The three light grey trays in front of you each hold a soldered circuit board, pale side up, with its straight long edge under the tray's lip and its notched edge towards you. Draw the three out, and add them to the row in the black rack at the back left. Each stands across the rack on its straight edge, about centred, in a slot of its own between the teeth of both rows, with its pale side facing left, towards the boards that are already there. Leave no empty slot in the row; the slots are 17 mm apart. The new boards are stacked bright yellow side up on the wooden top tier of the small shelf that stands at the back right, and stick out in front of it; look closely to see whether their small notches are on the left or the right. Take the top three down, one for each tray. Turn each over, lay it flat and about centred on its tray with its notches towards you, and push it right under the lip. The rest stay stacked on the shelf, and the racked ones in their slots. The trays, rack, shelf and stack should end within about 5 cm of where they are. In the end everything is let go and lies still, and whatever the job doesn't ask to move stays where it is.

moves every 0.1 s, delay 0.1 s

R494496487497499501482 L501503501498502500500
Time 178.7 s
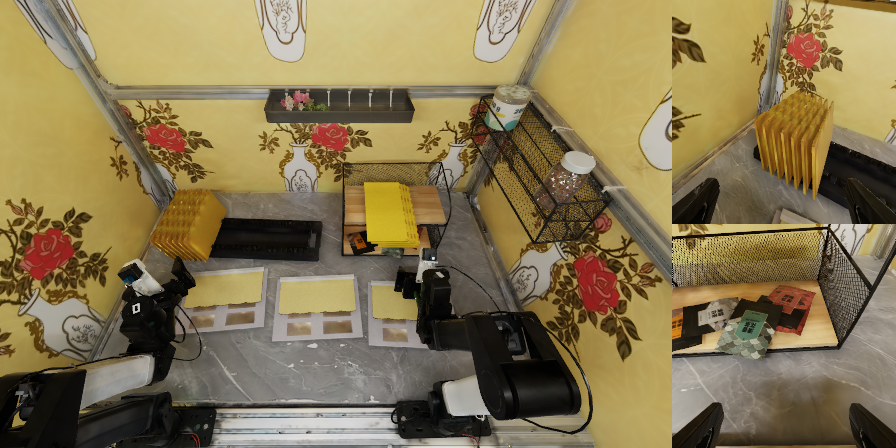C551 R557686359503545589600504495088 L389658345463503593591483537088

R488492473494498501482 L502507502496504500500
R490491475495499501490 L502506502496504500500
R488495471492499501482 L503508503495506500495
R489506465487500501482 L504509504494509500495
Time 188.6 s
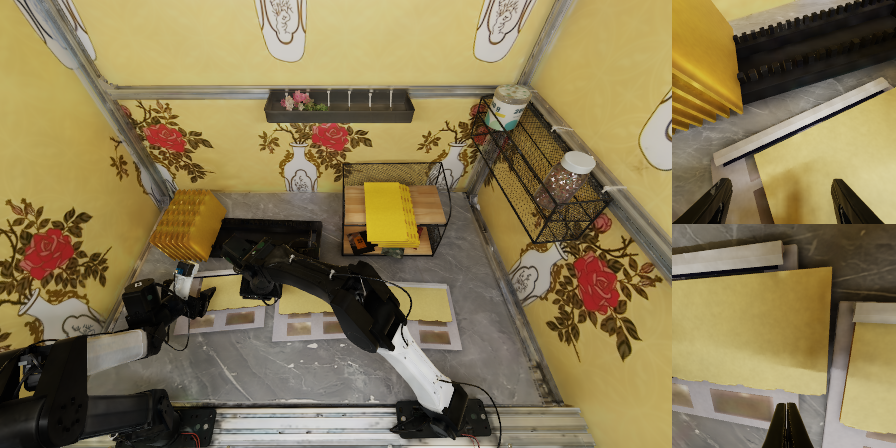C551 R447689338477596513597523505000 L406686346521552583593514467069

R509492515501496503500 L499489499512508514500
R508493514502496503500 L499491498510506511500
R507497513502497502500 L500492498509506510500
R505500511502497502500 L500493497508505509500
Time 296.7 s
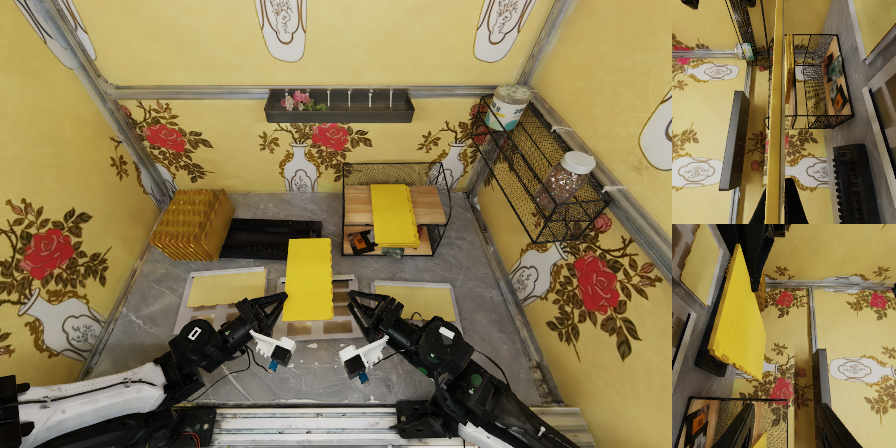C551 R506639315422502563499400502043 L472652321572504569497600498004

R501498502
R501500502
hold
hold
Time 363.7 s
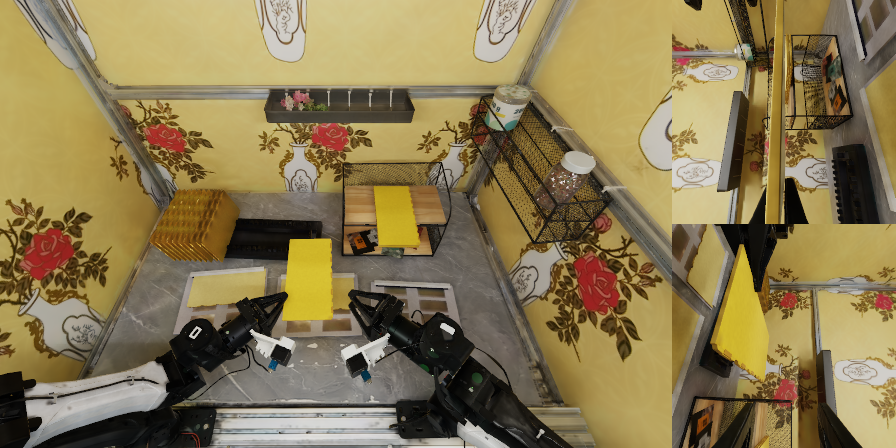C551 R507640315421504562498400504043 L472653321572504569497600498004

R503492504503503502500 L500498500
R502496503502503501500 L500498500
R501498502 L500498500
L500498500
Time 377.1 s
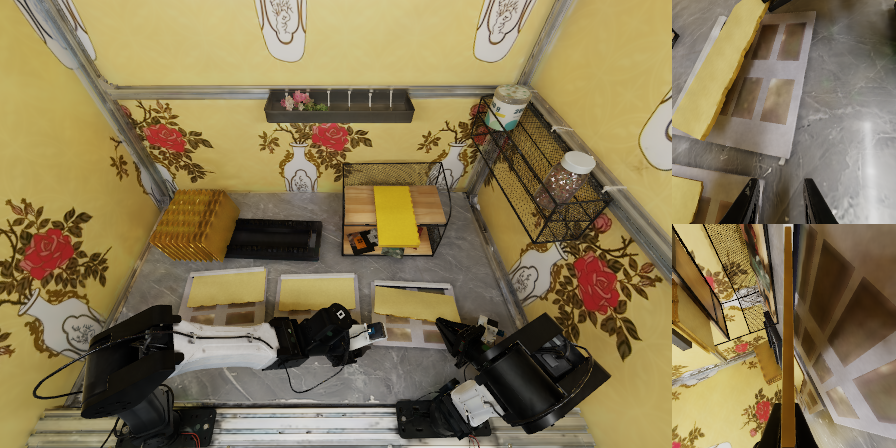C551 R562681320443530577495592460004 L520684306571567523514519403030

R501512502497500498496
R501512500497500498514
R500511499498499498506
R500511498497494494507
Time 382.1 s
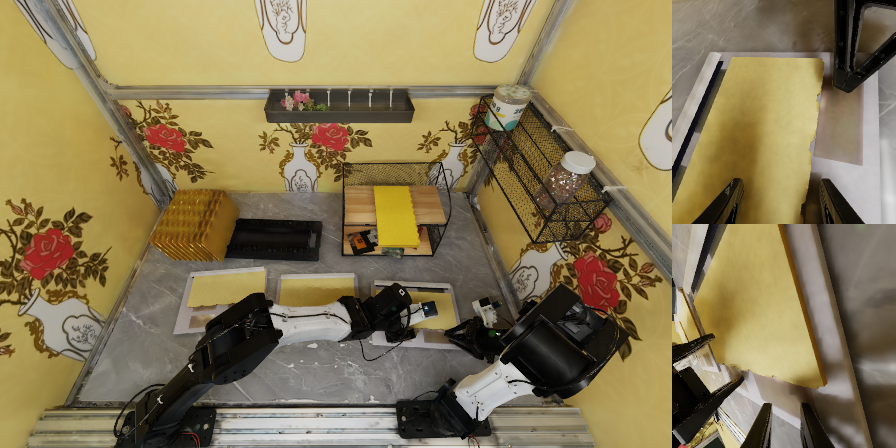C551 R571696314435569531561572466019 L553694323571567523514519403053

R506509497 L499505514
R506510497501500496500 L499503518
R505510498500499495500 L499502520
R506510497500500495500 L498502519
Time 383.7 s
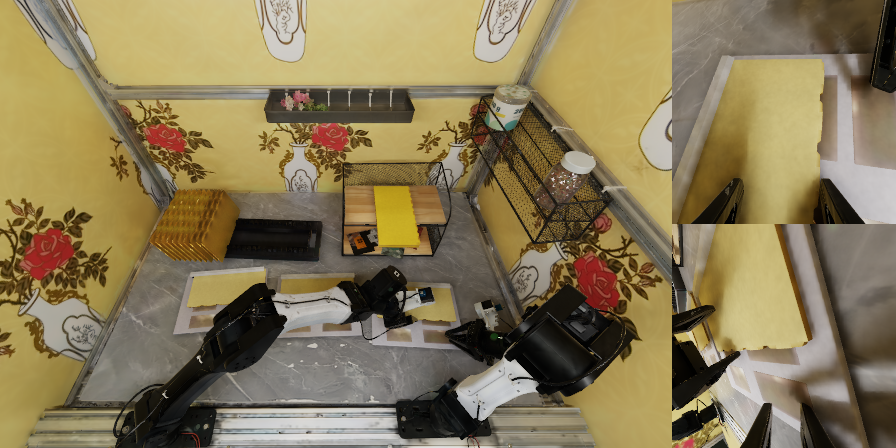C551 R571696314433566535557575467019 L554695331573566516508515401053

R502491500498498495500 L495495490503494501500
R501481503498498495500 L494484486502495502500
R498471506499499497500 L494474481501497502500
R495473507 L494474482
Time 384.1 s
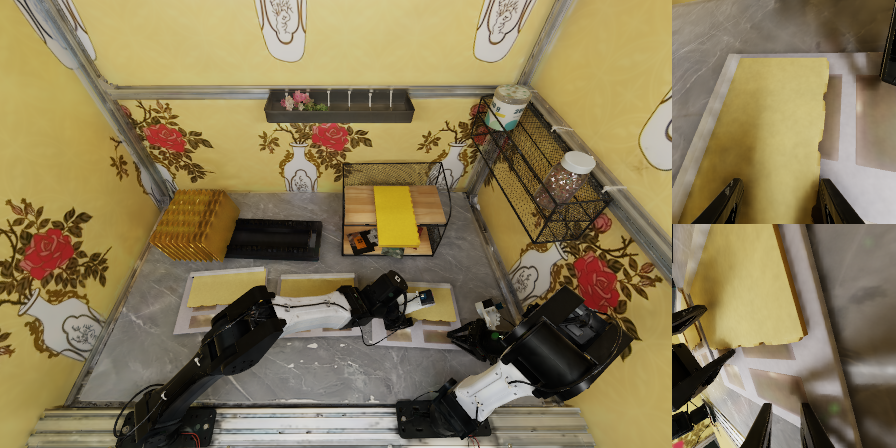C551 R573695314437571533563571468019 L553695330572566522513519403053

R493480504499502503500 L497475487
R492487501498502504500 L498477494500498498500
R492490501498502504500 L497482497500497498500
R493490502499502504500 L497482497500497498500
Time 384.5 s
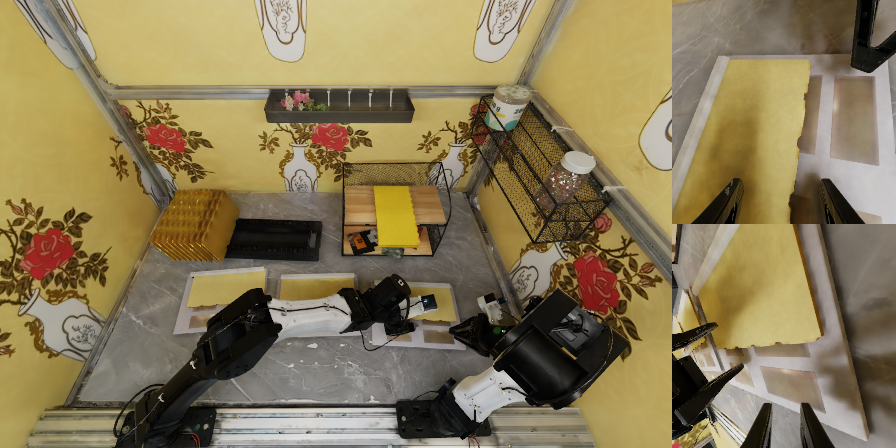C551 R573691315438572532564569468019 L553693327570568521511519402053

R494490502500501503500 L497482498501497498500
R495491502500501503500 L500481498501498498500
R497493503 L502484498
R499495504 L502493498
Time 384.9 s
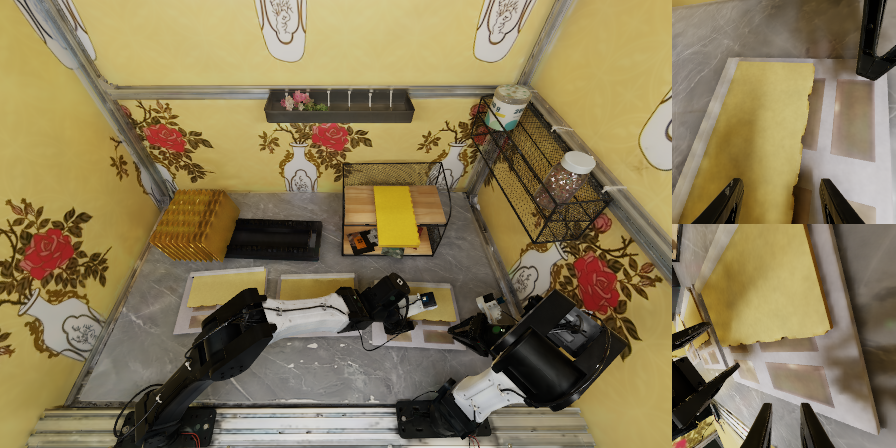C551 R572690314437572531563570466019 L552689327571567523514519403053

R499497503
R500498503 L500504499
R500499502 L500504500
L500503500
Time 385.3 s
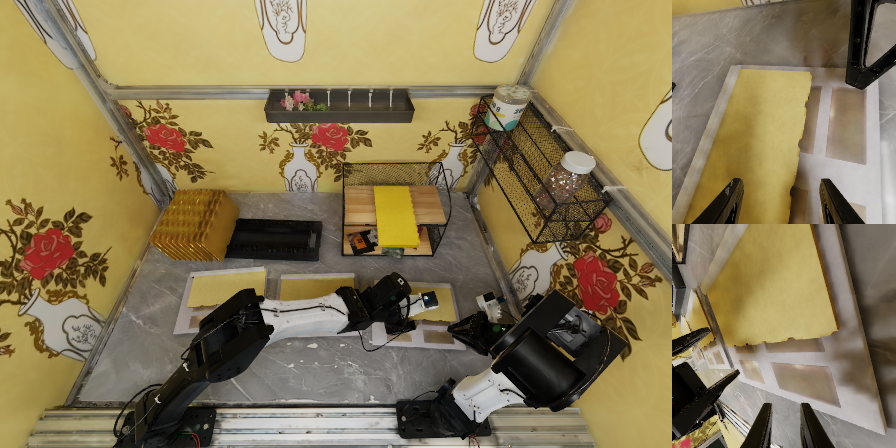C551 R571689315436570532562571466019 L552687326571566523514519403053

L500503500
L500503500
L500503500
L500503500
L500503500
L500502500
L500502500
L500502500
L500502501
L500502500
L500502501
L500502500
R500491500501500499517 L488492494500500500507
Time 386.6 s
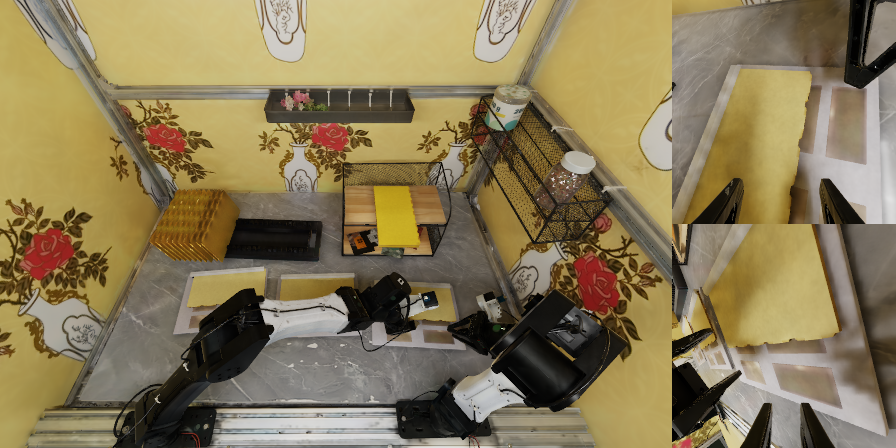C551 R571689315436570532561571466019 L552687326571567523514519403053

R500482500501500499517 L475483487500500500507
R500470500500500500530 L461468479500500499513
R498464498499500501521 L459446477502500496510
R495461496498500503533 L461432477503500493515
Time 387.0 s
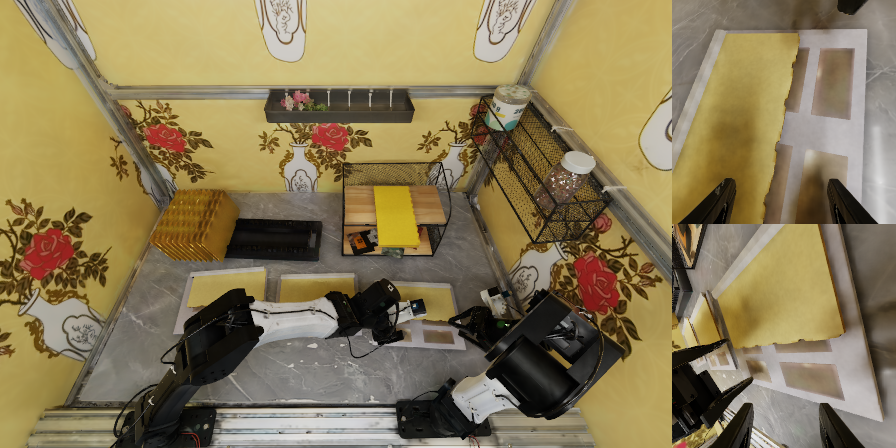C551 R573683316439572534564570468050 L542689321567571521513517402066

R492460494497500504523 L460433477503500493510
R492472493496500505512 L472458484502500496505
R492485493496500505500 L484481491
R492495493496500505500 L494499496
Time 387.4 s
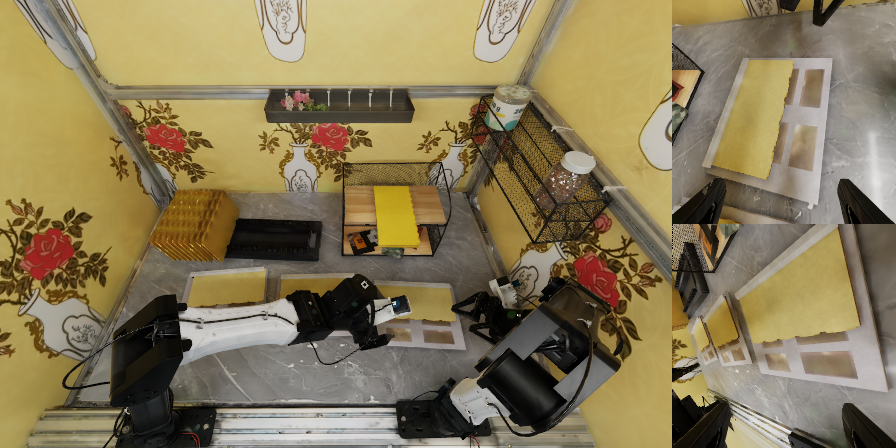C551 R573672317439572534564570468078 L532669315572565524514520403078

R494499495497500504500 L495506497
R496500497 L496506497
R497500497 L496505497
R498500498 L497503497
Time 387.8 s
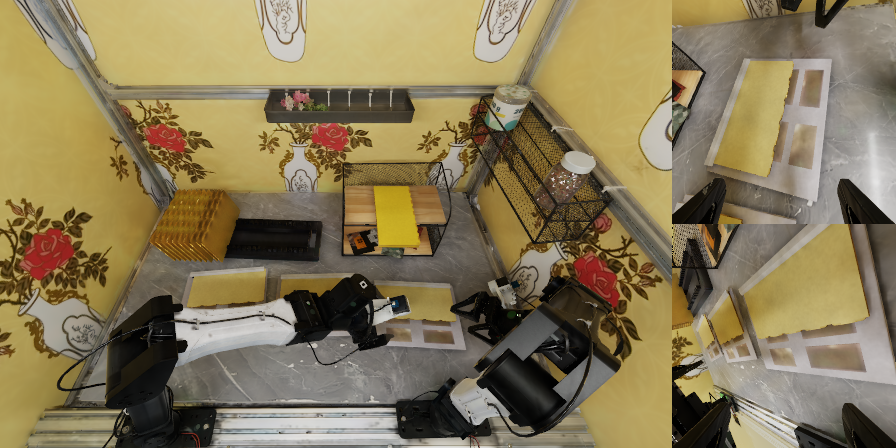C551 R572671316438571533563571467078 L531669315572566524514520403078

R499501498 L498501498
hold
L500497500
L500497500
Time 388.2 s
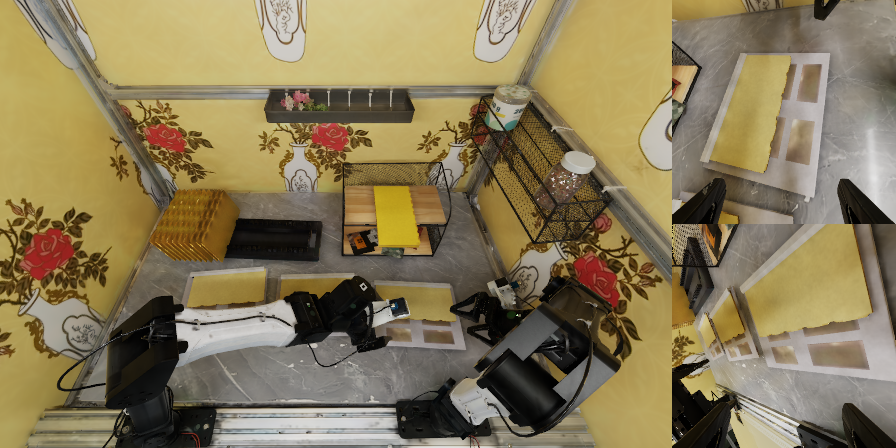C551 R572671315437570533562571466078 L530671314571567523514519403078

L500497500
L500497500
L500498500
L500498500
L500497501
L500497501
L500497501
L501497500
L500497501
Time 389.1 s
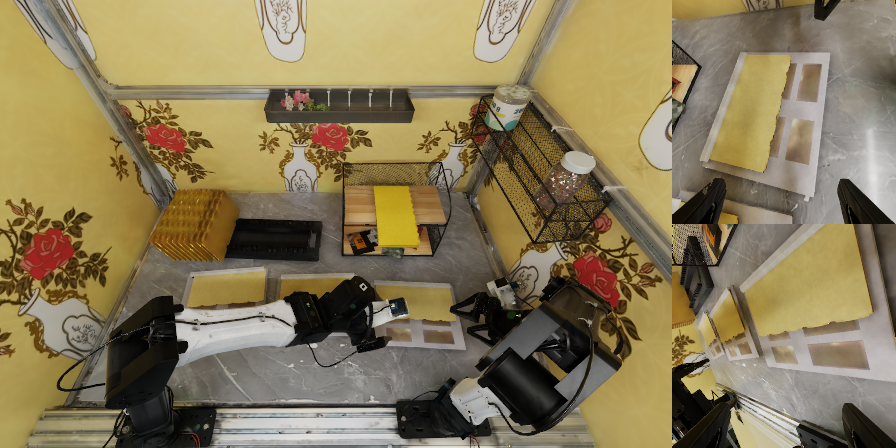C551 R572671315436570532562571467078 L530671314571567523514519403078

L500498501
hold
hold
hold
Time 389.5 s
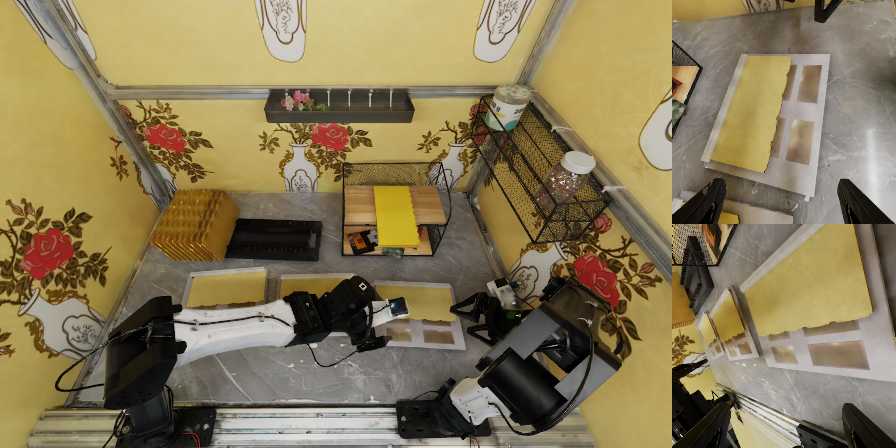C551 R572671315436570532562571467078 L530670314571567523514519403078

hold
hold
hold
hold
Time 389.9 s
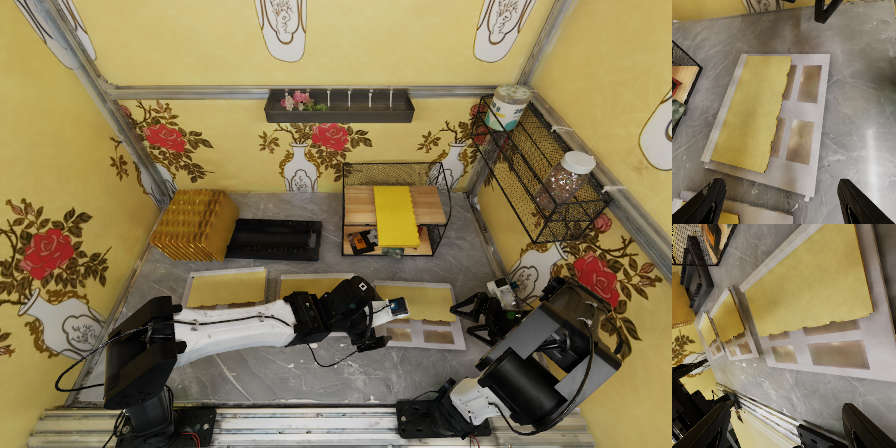C551 R571671315436570532562571467078 L530670314571567523514519403078

hold
hold
hold
hold
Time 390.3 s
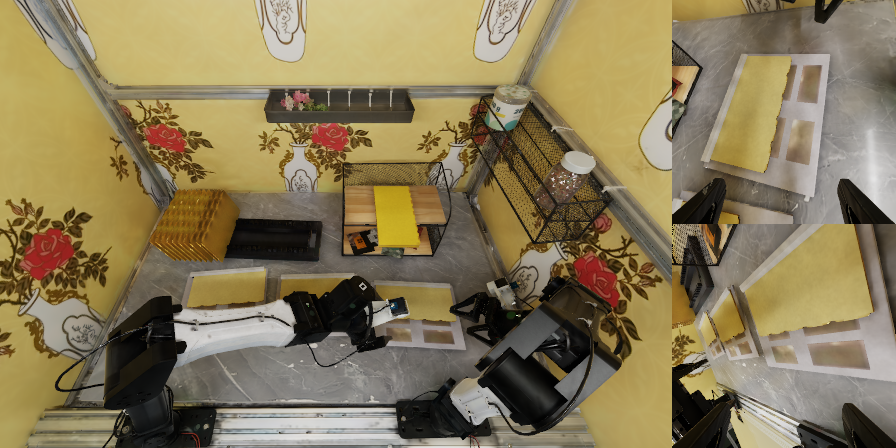C551 R571671315436570532562571467078 L530670314571567523514519403078

hold
hold
hold
hold
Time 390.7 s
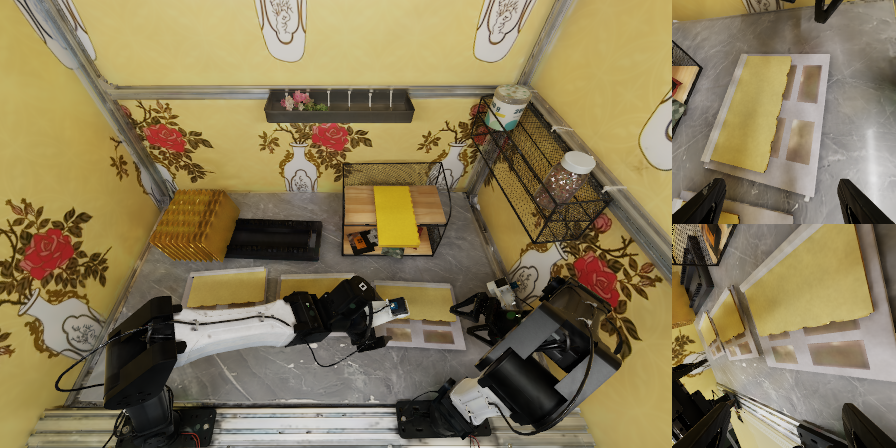C551 R571671315436570532562571467078 L530670314571567523514519403078

done
